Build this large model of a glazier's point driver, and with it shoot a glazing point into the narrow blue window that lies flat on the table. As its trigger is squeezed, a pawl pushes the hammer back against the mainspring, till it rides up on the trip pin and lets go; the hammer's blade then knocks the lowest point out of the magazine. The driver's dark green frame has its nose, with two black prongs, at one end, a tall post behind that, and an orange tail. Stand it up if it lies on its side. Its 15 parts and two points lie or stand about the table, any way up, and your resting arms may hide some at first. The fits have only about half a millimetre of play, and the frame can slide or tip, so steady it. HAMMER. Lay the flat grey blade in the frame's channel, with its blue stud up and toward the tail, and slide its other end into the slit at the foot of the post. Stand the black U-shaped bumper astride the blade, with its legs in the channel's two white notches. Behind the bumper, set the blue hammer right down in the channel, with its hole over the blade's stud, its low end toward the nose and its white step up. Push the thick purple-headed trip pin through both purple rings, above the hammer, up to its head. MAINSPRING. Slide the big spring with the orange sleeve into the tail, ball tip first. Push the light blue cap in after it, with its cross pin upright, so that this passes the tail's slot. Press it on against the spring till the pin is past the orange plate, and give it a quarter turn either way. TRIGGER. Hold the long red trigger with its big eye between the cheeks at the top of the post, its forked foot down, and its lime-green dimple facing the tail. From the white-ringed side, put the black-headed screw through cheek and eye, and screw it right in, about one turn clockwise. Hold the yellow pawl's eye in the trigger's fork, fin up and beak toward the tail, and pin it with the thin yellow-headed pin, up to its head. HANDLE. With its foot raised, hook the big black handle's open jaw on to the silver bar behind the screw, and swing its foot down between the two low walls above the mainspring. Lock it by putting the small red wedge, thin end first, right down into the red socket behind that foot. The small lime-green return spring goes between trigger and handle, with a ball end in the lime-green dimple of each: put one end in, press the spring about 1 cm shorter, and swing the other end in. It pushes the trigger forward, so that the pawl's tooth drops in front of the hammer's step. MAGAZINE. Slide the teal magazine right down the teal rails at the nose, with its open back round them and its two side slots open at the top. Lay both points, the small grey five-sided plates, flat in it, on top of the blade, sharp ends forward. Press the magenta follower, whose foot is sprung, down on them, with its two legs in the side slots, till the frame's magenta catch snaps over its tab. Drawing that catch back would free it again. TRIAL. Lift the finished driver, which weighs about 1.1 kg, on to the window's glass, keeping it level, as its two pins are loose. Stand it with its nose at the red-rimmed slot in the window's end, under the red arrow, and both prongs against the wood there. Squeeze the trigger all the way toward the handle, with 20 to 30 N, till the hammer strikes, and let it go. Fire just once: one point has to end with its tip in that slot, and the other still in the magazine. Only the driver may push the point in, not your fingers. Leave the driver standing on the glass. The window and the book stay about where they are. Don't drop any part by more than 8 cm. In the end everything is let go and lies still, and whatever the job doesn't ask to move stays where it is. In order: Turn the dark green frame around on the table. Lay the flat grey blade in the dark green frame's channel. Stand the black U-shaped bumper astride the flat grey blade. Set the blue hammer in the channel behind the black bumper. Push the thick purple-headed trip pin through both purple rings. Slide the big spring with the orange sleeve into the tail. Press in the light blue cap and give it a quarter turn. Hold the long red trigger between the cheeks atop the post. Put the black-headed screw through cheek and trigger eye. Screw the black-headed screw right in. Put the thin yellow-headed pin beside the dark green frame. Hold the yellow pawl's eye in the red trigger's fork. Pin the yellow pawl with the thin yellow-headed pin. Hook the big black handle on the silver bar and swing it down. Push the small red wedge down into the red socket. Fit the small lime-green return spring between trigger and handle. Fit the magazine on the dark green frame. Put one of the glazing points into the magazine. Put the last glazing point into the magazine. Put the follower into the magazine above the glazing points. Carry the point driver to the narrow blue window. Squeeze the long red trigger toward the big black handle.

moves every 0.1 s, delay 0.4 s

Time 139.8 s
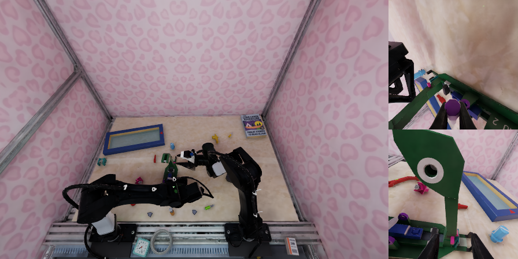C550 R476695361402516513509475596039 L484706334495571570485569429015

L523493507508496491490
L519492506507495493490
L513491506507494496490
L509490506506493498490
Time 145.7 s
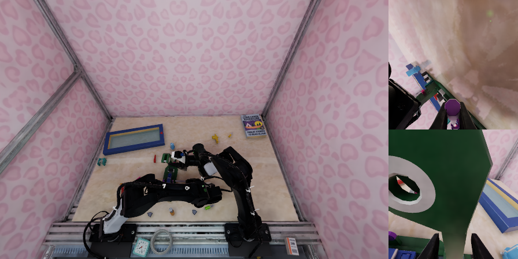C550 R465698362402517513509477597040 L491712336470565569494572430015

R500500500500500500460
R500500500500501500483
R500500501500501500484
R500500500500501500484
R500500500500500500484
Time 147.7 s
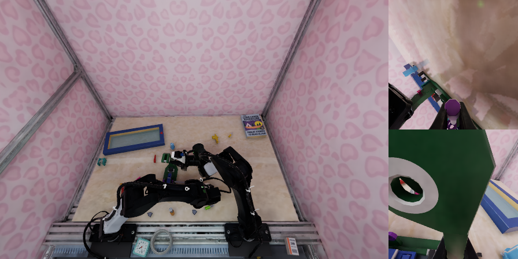C550 R465698362402517513509477597017 L490715335469565569494571430015

L501494501
L501494501
L501496501
hold
hold
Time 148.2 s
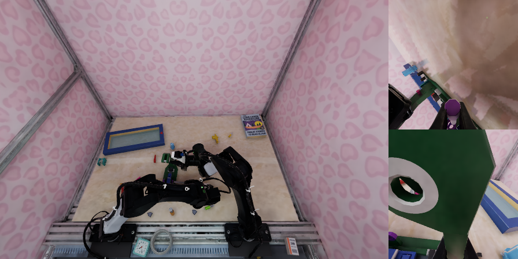C550 R465698362402517513509477597017 L490714335469565569494571430015

hold
hold
L499501501
L498501501500500501490
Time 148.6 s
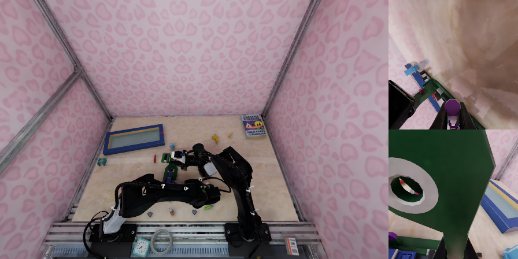C550 R465698362402517513509477597017 L490713335470566569494571430015

L497501501
L495501501500499502490
L493501501
L491501501500500501490
L490501500
L492499501500501499490
L495497502
L495498502
L495499502
L495501502
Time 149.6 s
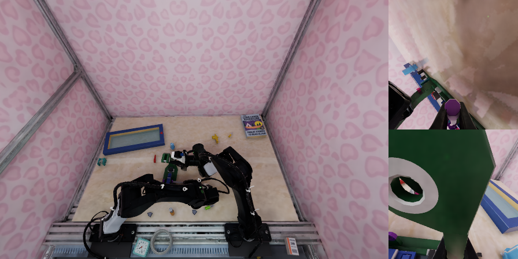C550 R465698362402517513509477597017 L488714335471566569493571430015

L496501502
L496500502
L496500502
L496500501
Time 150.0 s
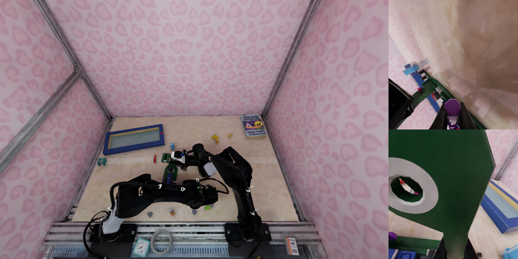C550 R465698362402517513509477597017 L488713335472566570493571430015

L497501501
hold
hold
hold
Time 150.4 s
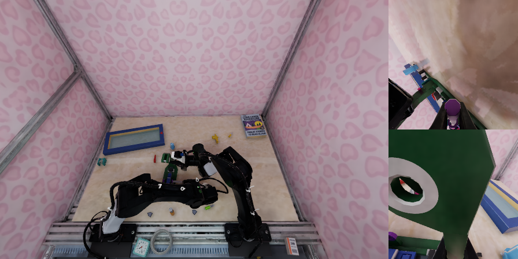C550 R465698362402517513509477597017 L487713336472566570494571430015

L499501500
L498501501500499501490
L496501501
L494502502
L492502502
L490502502
L491501502
L494500501500499497490
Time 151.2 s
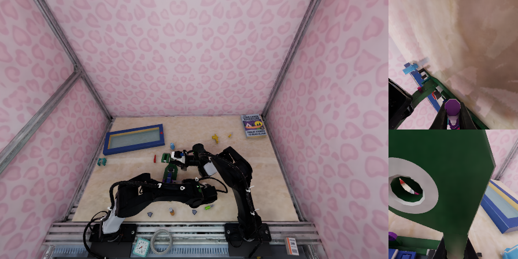C550 R465698362402517513509477597017 L486713336471566570493571430015

L496500501500500496490
L497500501500500496490
L500501500500501496490
L501501500500501496490
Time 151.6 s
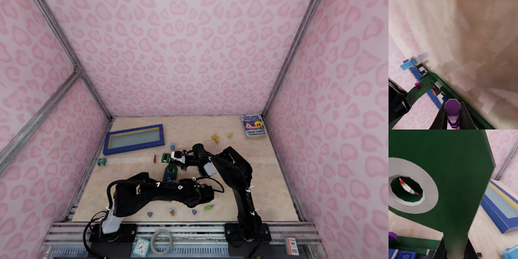C550 R465698362402517513509477597017 L482713336468565569492571430015

L500501500500501496490
L500501500500501497490
L499501500
L500501500499501497490
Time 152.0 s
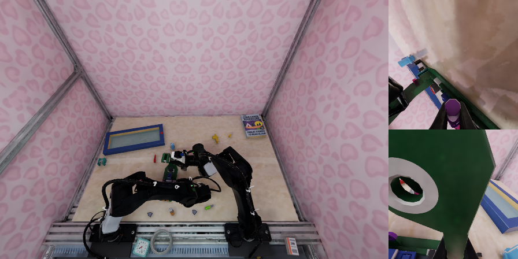C550 R465698362402517513509477597017 L479713336468565569493571430015

L502501500499501497490
L503501500
L506501500
L506501500
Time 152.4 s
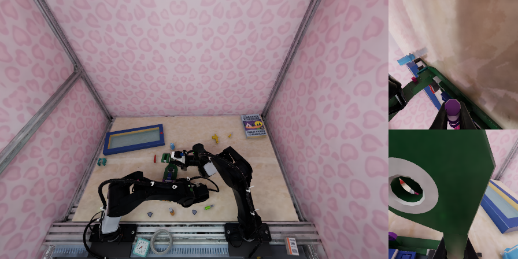C550 R465698362402517513509477597017 L477713337469565570494572431015

L506501500499501497490
L506501500499501497490
L505501500
L505501499
L504501500
